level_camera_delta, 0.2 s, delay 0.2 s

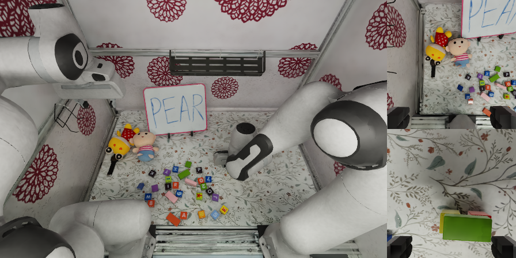R 198 810 440, 0 100 0, 100 0 5, 76. L -314 422 454, 0 100 0, 100 0 2, 78. Camera 888, 0 77 64, 100 0 0

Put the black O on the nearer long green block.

R465485452499477500466 L500500500500500500501
